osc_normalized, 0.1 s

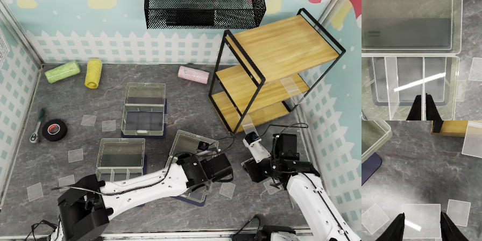R 250 -288 66, 37 19 -91, 44 -90 -1, 47. L 199 -83 77, 26 -9 -96, -31 -95 0, 7. Camera -5 -3 863, 47 -5 -88, -2 -100 4

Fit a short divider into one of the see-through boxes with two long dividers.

[0.000, 0.000, 0.000, 0.000, 0.000, 0.000, 0.11, -0.004, 0.006, -0.018, 0.009, 0.002, -0.001, 1.00]
